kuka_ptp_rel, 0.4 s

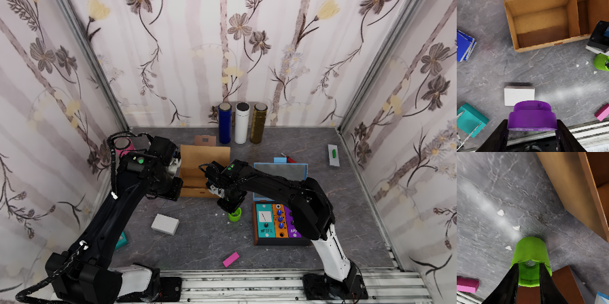R joints 52 126 105 -69 0 -1, 264 32 61, -1 -1 -100, 79 -61 0, 24. L joints -14 76 78 -78 1 -1, 251 239 211, 24 -6 -97, -26 -97 0, 51. Camera -116 62 882, 62 -2 -78, -1 -100 1

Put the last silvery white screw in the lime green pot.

R: PTP_REL {A1 -1.13, A2 -3.18, A3 0.33, A4 -3.17, A5 0.02, A6 -0.16}
R: GRIP(27.5)
L: GRIP(39.5)
